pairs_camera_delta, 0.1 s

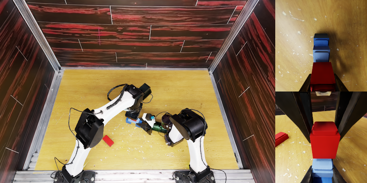R 7 179 983, -93 -19 33, 34 -78 52, 31. L -20 140 944, -3 54 84, 35 -78 52, 31. Camera 970, 3 -54 -84

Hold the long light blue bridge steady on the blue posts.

R: rotation rx=-0.1 ry=+0.0 rz=+0.0 grip=-31 | L: position x=-2 y=+2 z=+2 rotation rx=-0.2 ry=+0.2 rz=+0.8 grip=-31
